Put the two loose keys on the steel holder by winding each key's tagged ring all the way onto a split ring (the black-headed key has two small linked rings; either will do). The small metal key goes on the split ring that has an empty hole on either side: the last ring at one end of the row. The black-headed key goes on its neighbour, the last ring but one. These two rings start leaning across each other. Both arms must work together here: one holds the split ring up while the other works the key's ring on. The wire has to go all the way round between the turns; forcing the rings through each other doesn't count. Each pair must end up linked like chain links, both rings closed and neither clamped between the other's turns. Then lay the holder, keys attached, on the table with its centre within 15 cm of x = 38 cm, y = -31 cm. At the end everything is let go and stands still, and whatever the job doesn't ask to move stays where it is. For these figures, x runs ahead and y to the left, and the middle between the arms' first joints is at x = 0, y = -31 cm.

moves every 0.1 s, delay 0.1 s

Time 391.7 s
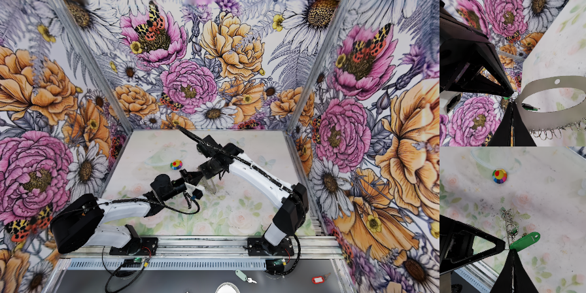C550 R486666353470590532580505560002 L480667352583504556515595471002

R498505506
R497504506
R498505506
R498504506
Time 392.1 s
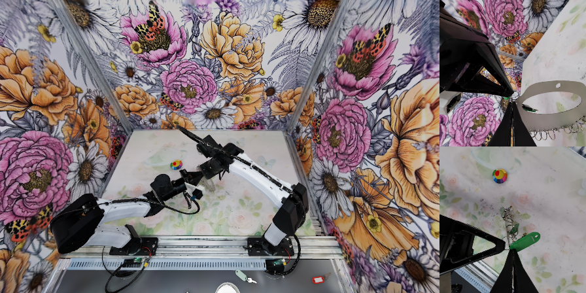C550 R486666353470590532580505560002 L480667352583504556515595471002

R497504506
R497505506
R497504506
R497504506
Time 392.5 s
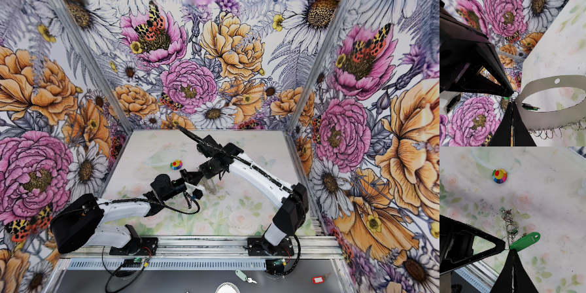C550 R486666353470590532580505560002 L480667352583504556515595471002

R497504505
R497504505
R497504505
R497504505
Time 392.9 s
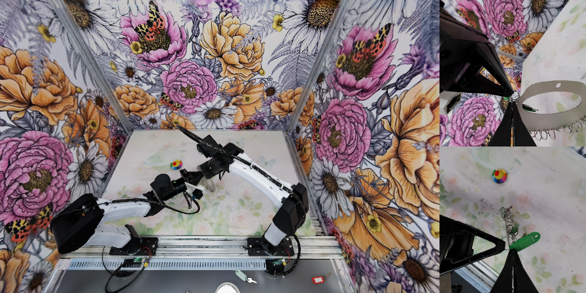C550 R486666353470590532580505560002 L480667352583504556515595471002

R497504505
R497504505
R497505505
R497504506
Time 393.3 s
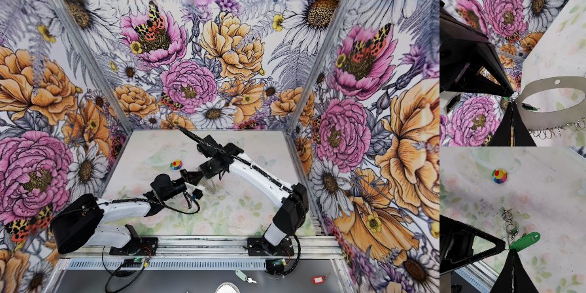C550 R486666353470590532580505560002 L480667352583504556515595471002

R497504506
R497504506
R497504505
R497504506
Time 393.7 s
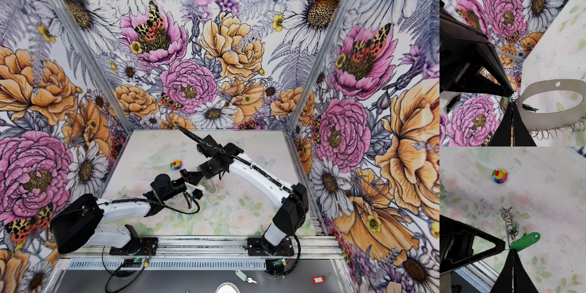C550 R486666353470590532580505560002 L480667352583504556515595471002

R497504506
R497504506
R497504505
R497504505
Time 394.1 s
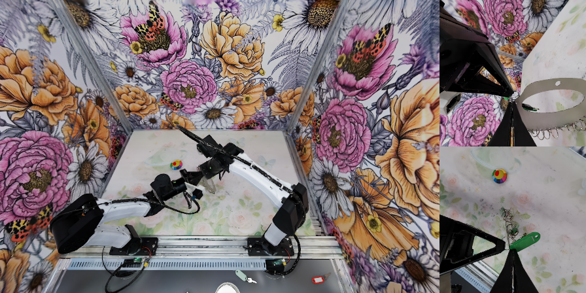C550 R486666353470590532580505560002 L480667352583504556515595471002

R497504506
R497505506
R497504506
R497504505
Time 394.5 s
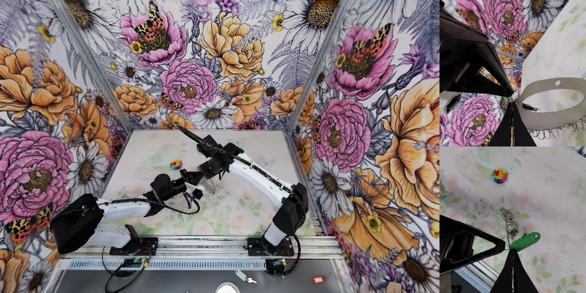C550 R486666353470590532580505560002 L480667352583504556515595471002

R497504505
R497504505
R497505505
R497505506
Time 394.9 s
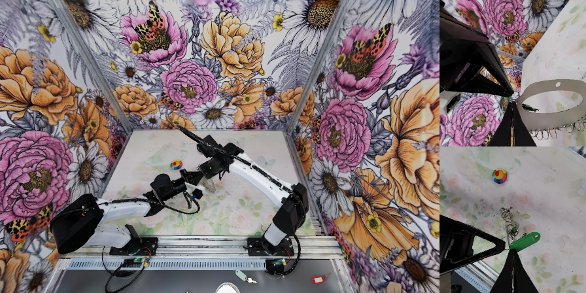C550 R486666353470590532580505560002 L480667352583504556515595471002

R497505505
R498505505
R498505505
R498505505
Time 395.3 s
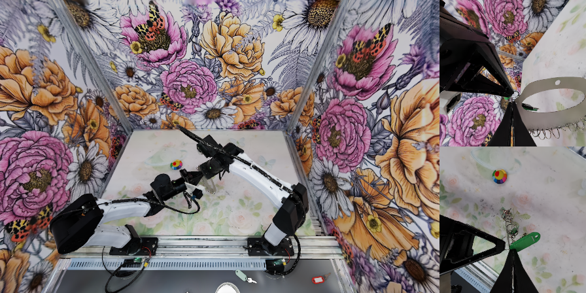C550 R486666353470590532580505560002 L480667352582504557515595471002

R498505505
R498505505
R498505505
R498505505
R498505505
R498505505
R498505505
R498505505
R498505505
R498505505
R498505505
R498505505
R498505505
R498505505
R498505505
R498505505
R498505505
R498505505
R498505505
R498505505
R498505505
R498505505
R498505505
R498505505
R498505505
R498505505
R497503506500499497500 L500500500503500501499
R497502506497499495500 L500500500505500503499
R497501506495499493500 L500500500507500505499
R498501505494499493500 L501502499509500507499
R499501504493499493500 L503503497510501508499
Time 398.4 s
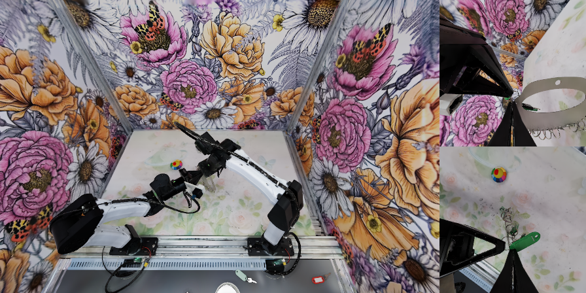C550 R485664354473592529580505559002 L479666353581503558515595474002

R500501503493499493500 L503504496510502509499
R500503502495499494514 L504505496508502508499
R501505501497498496512 L504507495505503507499
R501505504500499497507 L504508495503503505499
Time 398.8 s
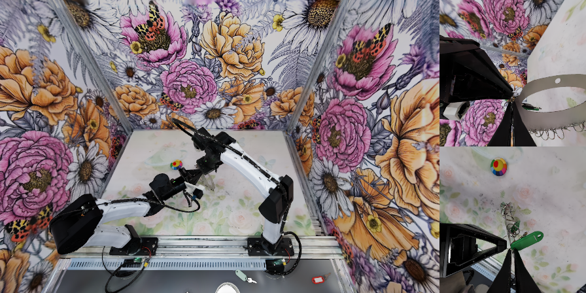C550 R484664351478596517580508560009 L478662354580498560514598485002

R501498520509501499500 L505529491496505510499
R501492530515503500500 L508559491488506517499
R503492533516503499500 L509564491486506518499
R503489531517503499500 L509564491486506518499
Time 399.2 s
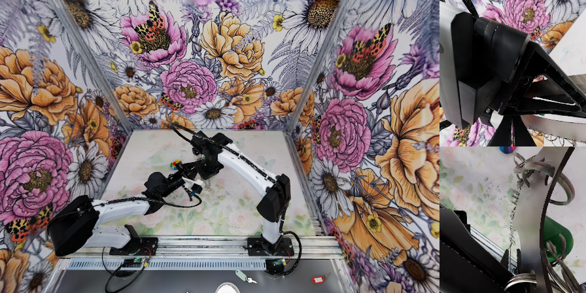C550 R484667346478597506578514561013 L478650355578483561523597497002

R503486529516503499500 L508562492486506517499
R503482526515503500500 L507554495486504515499
R503477523514503500500 L505540497488503511499
R504480521516502503500 L503527498488502505499
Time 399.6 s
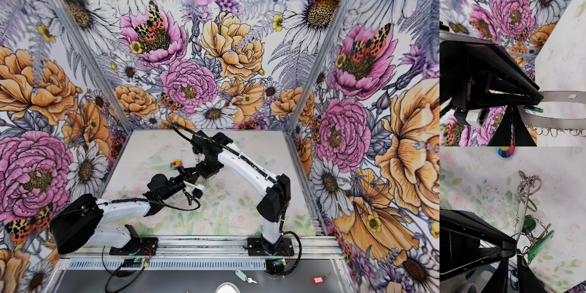C550 R484665347479597509578511561013 L478660354581494559514599491002

R505484520518502505500 L502520498486502500499
R506488519520502507500 L501515499483501496499
R505483520524503511500 L501512500481501493499
R501479522527503514500 L500510500479500491499
